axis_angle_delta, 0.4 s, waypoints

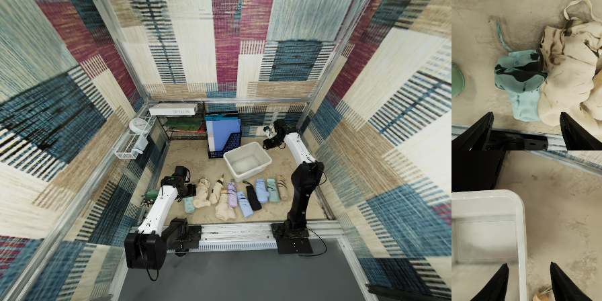R 484 -237 190, 38 20 -90, 38 -93 -5, 50. L 188 294 110, 17 1 -99, 16 -99 1, 81. Camera -112 59 889, 63 -1 -78, -2 -100 -1

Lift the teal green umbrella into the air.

right position: 0.2 1.2 -0.4; rotation: 0.10 0.91 0.39 5.4; gripper: 5.0
left position: -0.4 0.3 0.6; rotation: 0.82 0.14 0.55 1.1; gripper: 8.0
